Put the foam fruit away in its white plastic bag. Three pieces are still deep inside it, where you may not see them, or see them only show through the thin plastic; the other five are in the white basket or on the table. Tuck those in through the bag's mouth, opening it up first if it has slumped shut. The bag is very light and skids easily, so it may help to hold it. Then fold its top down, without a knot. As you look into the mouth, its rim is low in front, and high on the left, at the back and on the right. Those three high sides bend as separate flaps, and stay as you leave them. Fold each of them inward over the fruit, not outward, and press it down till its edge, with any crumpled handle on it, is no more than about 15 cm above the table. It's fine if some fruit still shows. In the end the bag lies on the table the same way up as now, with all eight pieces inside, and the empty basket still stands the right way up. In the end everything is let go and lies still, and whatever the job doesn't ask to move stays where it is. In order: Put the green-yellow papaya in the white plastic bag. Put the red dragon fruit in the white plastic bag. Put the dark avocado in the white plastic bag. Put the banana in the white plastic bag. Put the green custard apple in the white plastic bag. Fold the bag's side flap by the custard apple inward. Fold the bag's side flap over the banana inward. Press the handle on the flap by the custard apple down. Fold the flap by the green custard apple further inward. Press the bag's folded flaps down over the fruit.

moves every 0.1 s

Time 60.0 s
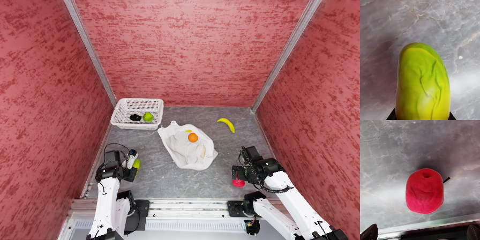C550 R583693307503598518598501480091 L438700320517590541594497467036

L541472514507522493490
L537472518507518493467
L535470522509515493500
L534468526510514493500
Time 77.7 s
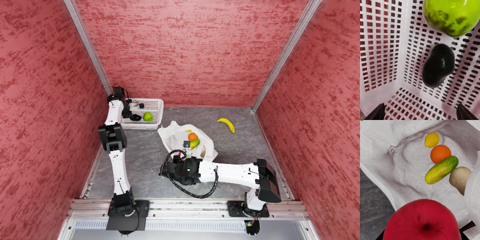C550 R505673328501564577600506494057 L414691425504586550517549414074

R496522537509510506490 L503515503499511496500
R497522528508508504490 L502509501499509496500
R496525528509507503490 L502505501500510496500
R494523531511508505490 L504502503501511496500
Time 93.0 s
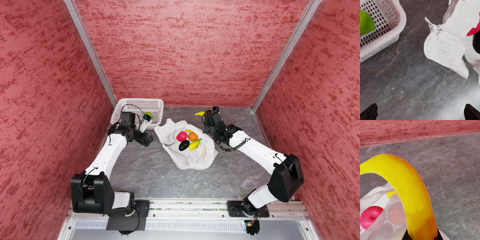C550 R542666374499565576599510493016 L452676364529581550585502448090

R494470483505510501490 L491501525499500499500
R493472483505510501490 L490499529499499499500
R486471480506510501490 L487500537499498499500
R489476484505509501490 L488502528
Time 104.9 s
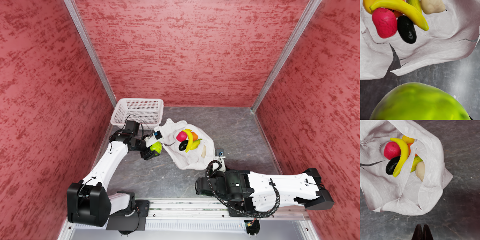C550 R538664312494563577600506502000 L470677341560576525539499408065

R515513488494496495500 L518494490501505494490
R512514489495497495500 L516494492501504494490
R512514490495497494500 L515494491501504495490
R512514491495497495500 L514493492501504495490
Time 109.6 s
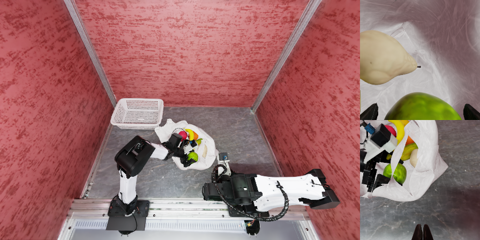C550 R544668308494568573600501507000 L526709345585553503518477404088

L502502507
L500503503
L499503500
hold
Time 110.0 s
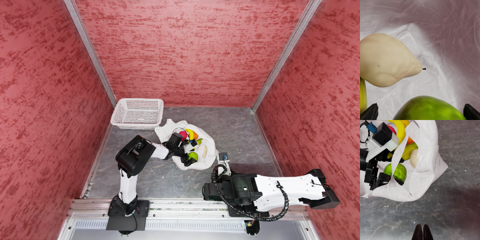C550 R544668308494568573600501507000 L526709346584554504519478404088

L480486499502500502500
L461470499504500504500
L445456495506500505500
L435447493507500505500
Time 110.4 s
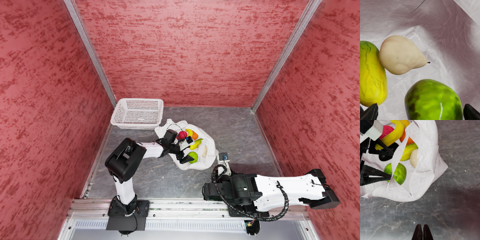C550 R544668308494568574600501507000 L517699349583555511522485404088

L438450486506502506500
L442458479502504508500
L452456479500505507500
L462446483500506504500
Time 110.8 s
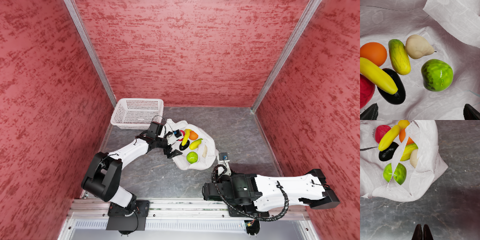C550 R544668308494567574600501507000 L500682350579559518525495403088

L471435487501507502500
L476431487501507501500
L484454483498507500500
L490479478495506500500
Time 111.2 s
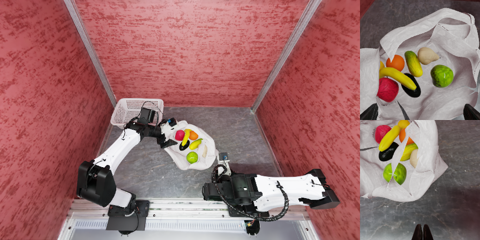C550 R544668308494567574600501507000 L494662353579558520522503403088

L494499476492505500500
L496501480493503499500
L497498485496503498500
L498496488497502497500
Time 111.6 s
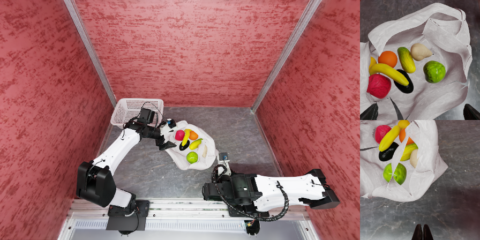C550 R544668308494567574600501507000 L493664350578560515520499402088

L498496490498502497500
L499496492
L499499495
L500502497
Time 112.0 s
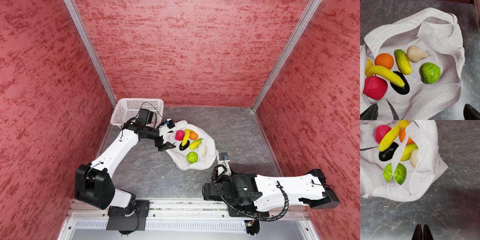C550 R544668308494567574600501507000 L493662348580559513519497402088

L500503500
L500502501
hold
hold
R500508513
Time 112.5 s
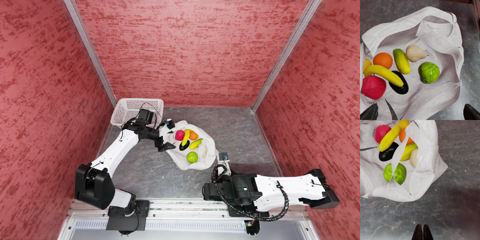C550 R544668308494567574600501508000 L493662347580559513518497402088

R500515526502500500500
R500519531
R495520534503497500500
R489519535503495501500
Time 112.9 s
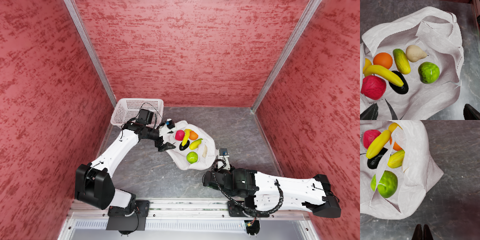C550 R547674318498565576600499503000 L493662347580559513518497402088

R488517531503494501500
R483514533501493502500
R479512535500493503500
R477512537499493503500
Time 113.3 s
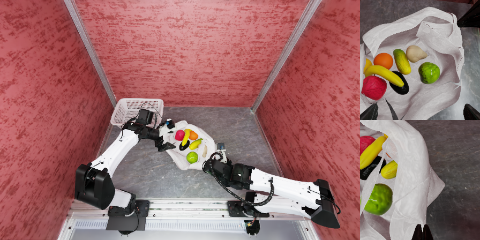C550 R547678329499563578600499502000 L493662348580558513518497402088

R477515537499493502500
R477519527498492502500
R479520519499493503500
R480518514499494504500
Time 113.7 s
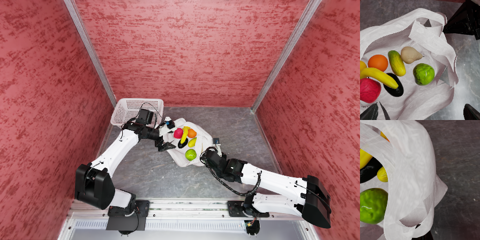C550 R544683337498563577600497504000 L493662348580558513518497402088

R481519513499495504500
R484514510499496504500
R487508506499496504500
R495488487499496504500
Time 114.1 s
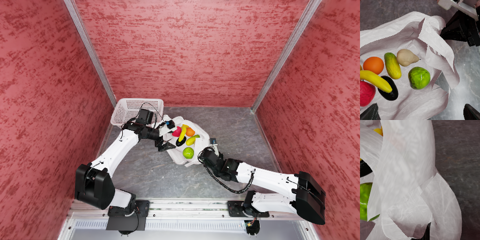C550 R542686339497564577600497506000 L493662348580558513518497402088

R502472470499497503500
R516469466498491502500
R528472473498486502500
R531487484497488499500
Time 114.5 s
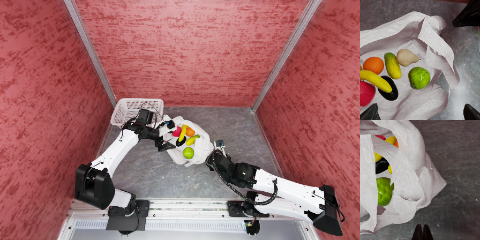C550 R545676331488561578599503513000 L493662348580558513518497402088

R531501492495481495500
R526508497494474492500
R522510512494469493500
R511506521495464495500
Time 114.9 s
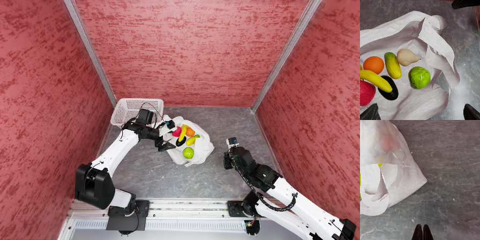C550 R563675333484565574598500522000 L493662348580559513519497402088

R492503518497465498500
R481500523499462501500
R477489530503460504500
R483481532506467506500
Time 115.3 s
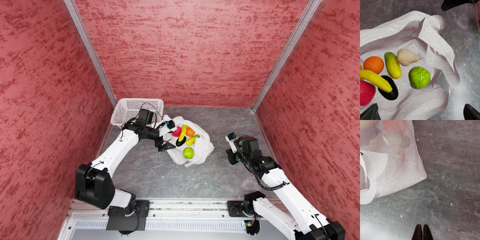C550 R567680340472574561590499543000 L493662348580559513519497402088

R482479538508467506500
R478482538507465505500
R480481532508471505500
R479484535508472505500
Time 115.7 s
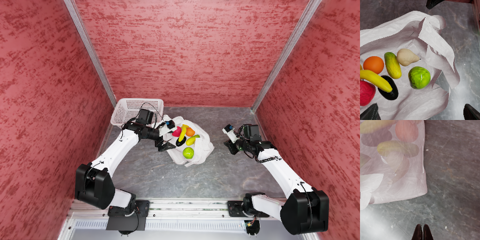C550 R566679351458575552578501563000 L493662348580559513519497402088

R475487534507470505500
R478488530505475505500
R476491530504475505500
R474492527502474505500
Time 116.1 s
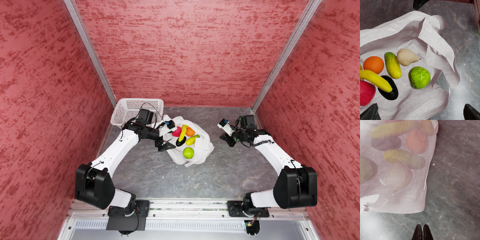C550 R562679362448574542562499578000 L493662348580559513519497402088

R475493526502477506500
R473496526501476506500
R471497524500475506500
R472496522500477506500
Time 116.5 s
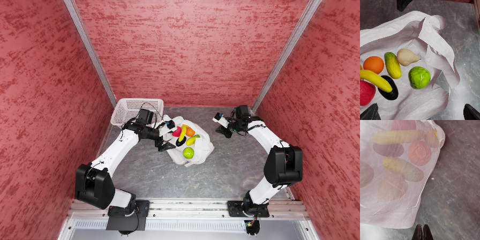C550 R557679374442575532547498588000 L493662348580559513519497402088

R470498522499475506500
R469500520497474505500
R472499518497477506500
R467504507496480506500
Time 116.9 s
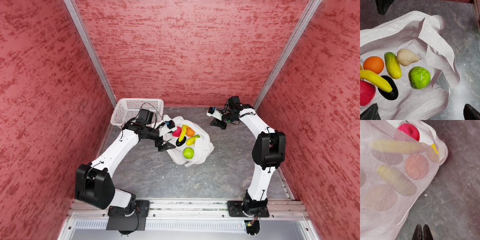C550 R551679384438575522530497595000 L493662348580559513519497402088

R462508494495482506500
R454509486496486507500
R451512480497490507500
R458511478497495507500
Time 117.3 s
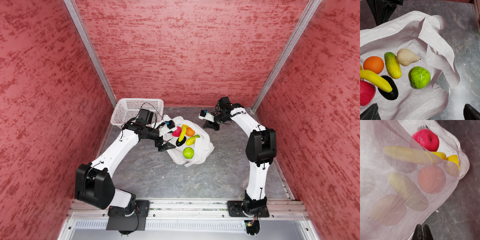C550 R540683382437576511517500599000 L493662348580559513519497402088

R462512479498498507500
R464505482501500508500
R473497490503501508500
R476500493503500507500
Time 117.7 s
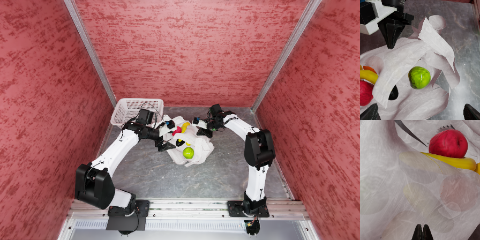C550 R530691374436576507515504599000 L493662348580559513519497402088

R479506495503501507500
R484505496502500506500
R488501496501499506500
R495483496499498505500
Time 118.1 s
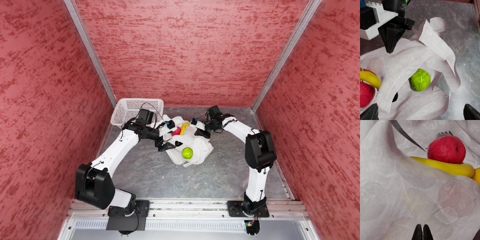C550 R527691374434575510517501599000 L493662348580559513519497402088

R502463495499498504500
R509452487499502505540
R513443481502507507540
R518451469502512509540
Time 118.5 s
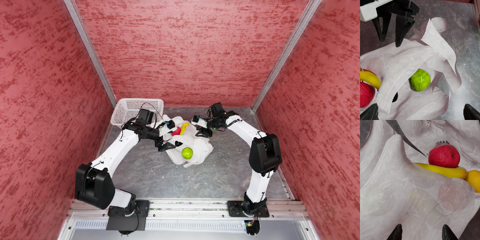C550 R528682371435575512518500598040 L493662348580559513519497402088

R521465464501517509540
R515481474500514508540
R513484480501516509526
R513482481502517510509
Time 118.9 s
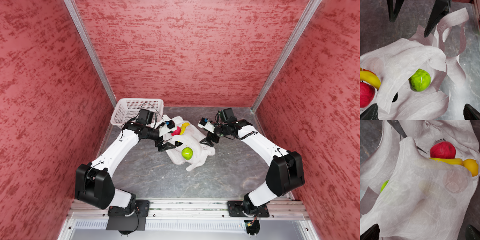C550 R536674358435572526536499593089 L493662348580559513519497402088

R511485482502514509500
R511478480504515510500
R512477480505517510500
R511483482503514509500
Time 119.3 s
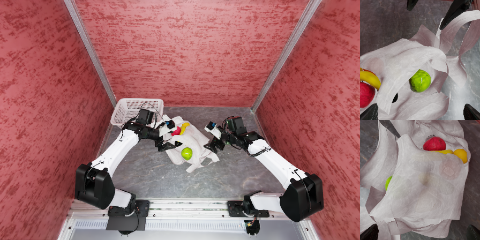C550 R542670349438568540552497586091 L493662348580559513519497402088

R511480480503515509500
R511480478503516509500
R509487479502513508500
R510485479502514508500
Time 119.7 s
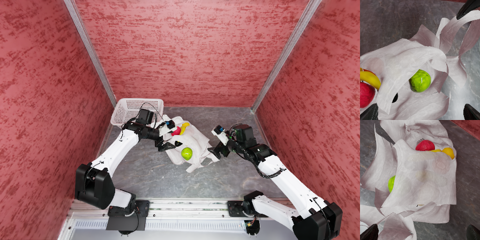C550 R546664342442562553565496576091 L493662348580559513519497402088

R510487480501514508500
R511491478500514507500
R507493485499510506500
R506495489498508505500
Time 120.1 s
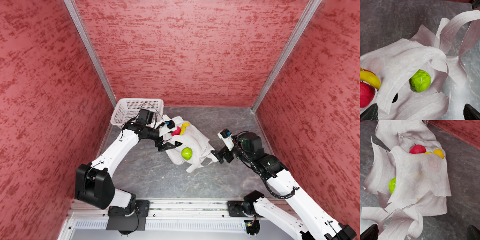C550 R550660335446557562574497567091 L493662348580559513519497402088

R505499491498507504500
R504498489499506504500
R503497489499505504500
R502495491500504505500
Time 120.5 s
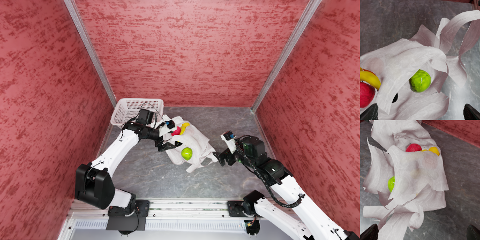C550 R552659332450557566579498561091 L493662348580559513519497402088

R502498493499504504500
R501498493499503504500
R500498493499503504500
R499498494500502504500
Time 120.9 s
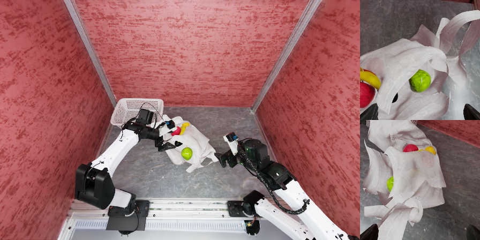C550 R553658329453555568582499557091 L493662348580559513519497402088

R498499496500501503500
R497500499
R496501500
R495501501499498503500
